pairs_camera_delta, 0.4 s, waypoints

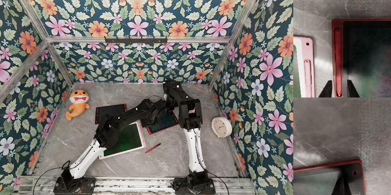R 157 97 1056, 1 66 75, 98 -14 11, 0. L 8 180 970, -8 51 86, 94 -26 24, 22. Camera 898, 0 -63 -78

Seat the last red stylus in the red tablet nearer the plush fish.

R: position x=+0 y=-14 z=-14 rotation rx=-0.2 ry=+0.0 rz=+0.0 | L: position x=+0 y=-12 z=-27 rotation rx=+0.5 ry=+0.6 rz=-0.5 grip=+2
